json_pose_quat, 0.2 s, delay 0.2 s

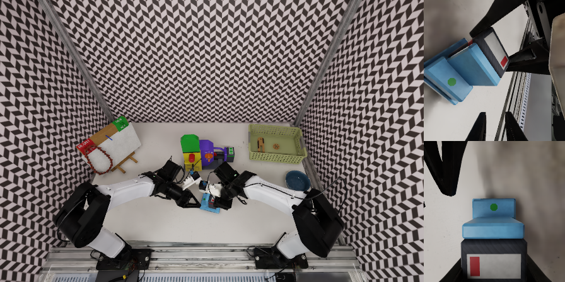R 213 -63 73, 10 39 -92, 97 -24 0, 54. L 185 23 92, -25 -79 -57, -61 -33 72, 20. Camera -111 -40 878, 63 0 -78, -1 -100 0
{"right": {"position": [0.213, -0.063, 0.073], "rotation": [0.125, -0.771, -0.604, -0.160], "gripper": 0.054}, "left": {"position": [0.185, 0.023, 0.092], "rotation": [0.463, 0.815, -0.345, 0.045], "gripper": 0.020}}

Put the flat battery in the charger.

{"right": {"position": [0.208, -0.069, 0.043], "rotation": [0.120, -0.775, -0.605, -0.142], "gripper": 0.049}}
